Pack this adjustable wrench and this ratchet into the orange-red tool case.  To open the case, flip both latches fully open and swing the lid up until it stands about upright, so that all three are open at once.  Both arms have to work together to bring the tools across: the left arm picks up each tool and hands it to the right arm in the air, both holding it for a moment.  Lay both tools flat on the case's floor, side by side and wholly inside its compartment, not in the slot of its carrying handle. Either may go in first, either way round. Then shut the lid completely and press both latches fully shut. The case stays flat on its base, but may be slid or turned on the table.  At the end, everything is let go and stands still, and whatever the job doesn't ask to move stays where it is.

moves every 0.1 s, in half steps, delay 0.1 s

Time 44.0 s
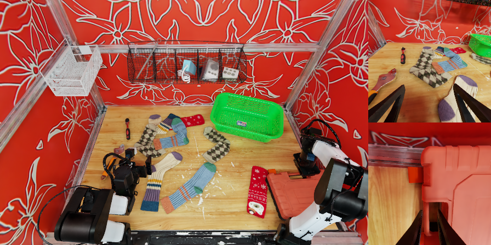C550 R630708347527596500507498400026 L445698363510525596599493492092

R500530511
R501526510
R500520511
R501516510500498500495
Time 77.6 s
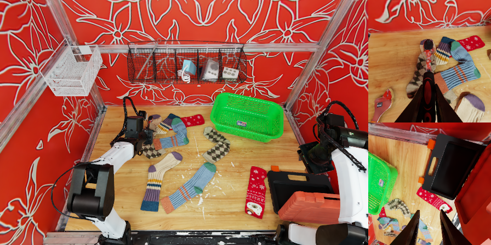C550 R607665334511597522522520404036 L450692392507567574600501491022

R435516534494492506500 L581508451499536499490
R453512527496496504500 L568506463499530499490
R455508528499498504506 L567506465499530499490
R446506531500496506506 L568508461499530499490
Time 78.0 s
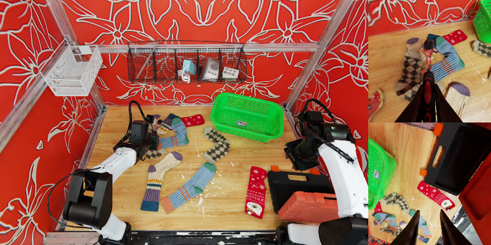C550 R597669338507598519528516405037 L460691385517566573597501477022

R431508538499492507500 L581512448497534500490
R450502532500496506500 L567510459497530497490
R449498534503496508500 L565508461497530497490
R442498535503494508500 L567510456497530497490
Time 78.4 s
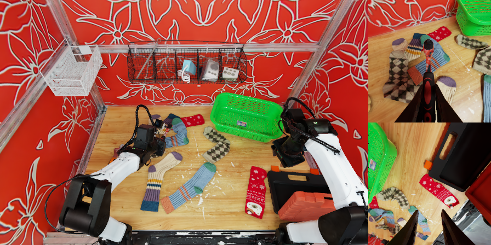C550 R588672343504599516533514407041 L470692379527566570593501463022

R425502541501490510500 L577512447496534499490
R442502535500494508500 L567510456496530499490
R442502535501494510500 L565510458496530499490
R438500537500494511500 L567512454496530499490
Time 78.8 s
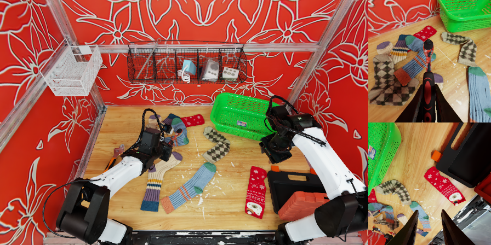C550 R578674347500599514539513409041 L479691372537565566587501451022

R422502541500490511500 L577516441494534500490
R439502532499492510500 L565514452496530499490
R441504528499492510505 L561512454496528499490
R435504528497490511505 L564514451494530500490
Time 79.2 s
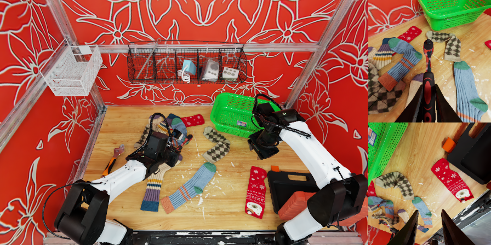C550 R568676352496599512544512411042 L489692365546565560579501439022

R421508534499488513500 L574514444494534500490
R438506528499490510500 L564510454496530499490
R445510515496494510500 L561512454494528500490
R446508508494498508500 L564514451494530500490
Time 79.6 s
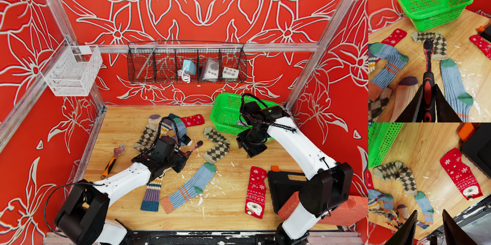C550 R558678355492599509550512414045 L499692359553565554570501429022

R435514505490496507500 L577514441494534500490
R448510504493498507500 L562514452494530500490
R453514496489502506500 L557520458494524500490
R459514487487504504500 L554522463494520500490
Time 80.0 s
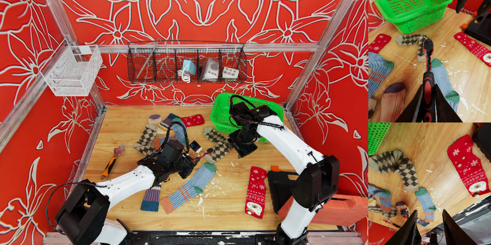C550 R550681356490599505553509416045 L508692351560565546560501420022

R456516484486504503500 L557526463493518501490
R465514484487504501500 L550526470494514503490
R472512483489504503500 L540524480496508501490
R476508484489504503500 L533522487
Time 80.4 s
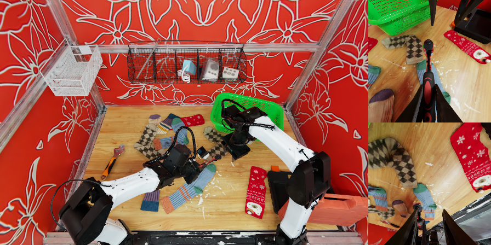C550 R544685354490599500553505415045 L514694345564566540552501415022

R477508483489504503500 L531520489
R479510484490504501500 L528524489
R483508486490504501500 L524528490493500501490
R484508487490502501500 L520530492492498503490
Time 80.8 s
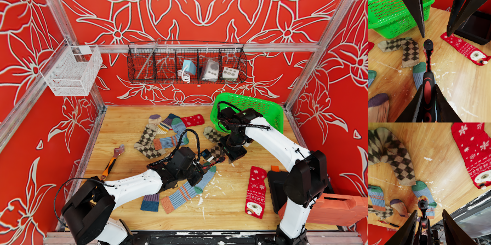C550 R541686352489599497552503415045 L518694343565564540551502414022

R484510487489502500500 L518530490492498503490
R483510486489502500500 L520528489493500501490
R486506489492502500500 L517526492493500501490
R492500491494502500500 L513524496494500503490
